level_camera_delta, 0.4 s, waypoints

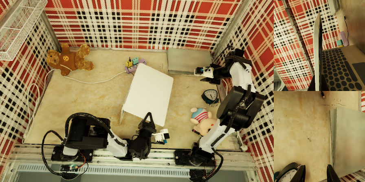R 385 718 551, -37 83 42, 8 -42 90, 34. L 76 720 317, 22 -1 97, -30 95 8, 5. Camera 892, 2 85 53, 100 -3 0

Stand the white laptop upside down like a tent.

R500500500 L496504504499499499495
